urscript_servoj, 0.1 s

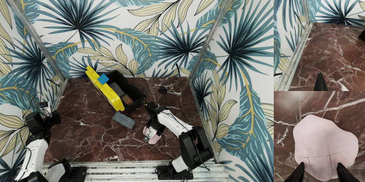R joints 24 88 55 -58 1 -117, 228 -205 69, -2 -1 -100, 63 78 -2, 57. L joints 27 56 30 -4 16 8, 312 411 181, 86 14 -48, 17 -99 0, 0. Camera -86 -82 925, 60 -1 -80, -1 -100 0
servoj([0.4202, 1.5407, 0.9633, -1.0051, 0.0215, -2.0443]) # right
rq_move(103) # right
servoj([0.4757, 0.9809, 0.5311, -0.0646, 0.2771, 0.1332]) # left
rq_move(255) # left

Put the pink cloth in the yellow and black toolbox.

servoj([0.4067, 1.5709, 0.9354, -0.9361, 0.0156, -2.0483]) # right
rq_move(104) # right
